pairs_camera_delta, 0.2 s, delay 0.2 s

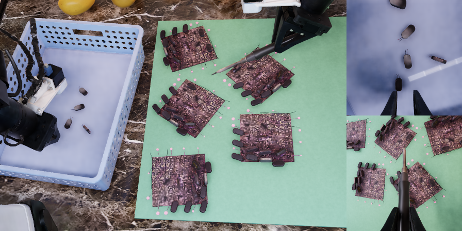R 190 -131 763, -37 61 70, 0 -76 65, 15. L -239 37 819, 23 27 94, 88 34 -32, 23. Camera 736, -12 -48 -87

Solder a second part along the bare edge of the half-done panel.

R: position x=+0 y=+1 z=+0 rotation rx=-0.1 ry=+0.0 rz=+0.0 grip=-15 | L: position x=-6 y=-3 z=+3 rotation rx=+0.5 ry=+0.1 rz=-0.1 grip=-1
